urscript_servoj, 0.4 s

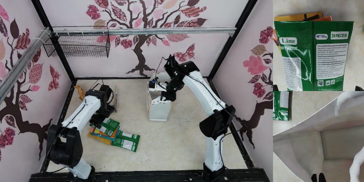R joints 25 118 130 -93 -19 -52, 352 -89 235, 1 36 -93, 98 -21 -7, 4. L joints -15 93 76 -70 -5 -73, 289 246 134, 7 8 -99, 86 -52 2, 93. Camera -129 63 884, 64 -1 -76, -2 -100 0
servoj([0.4331, 2.0640, 2.2645, -1.6162, -0.3272, -0.9086]) # right
rq_move(243) # right
servoj([-0.2638, 1.6194, 1.3231, -1.2279, -0.0855, -1.2752]) # left
rq_move(3) # left

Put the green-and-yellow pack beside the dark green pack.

servoj([0.4227, 2.1012, 2.2881, -1.6424, -0.3341, -0.9288]) # right
rq_move(255) # right
servoj([-0.2647, 1.6347, 1.2927, -1.2043, -0.0887, -1.2862]) # left
rq_move(1) # left
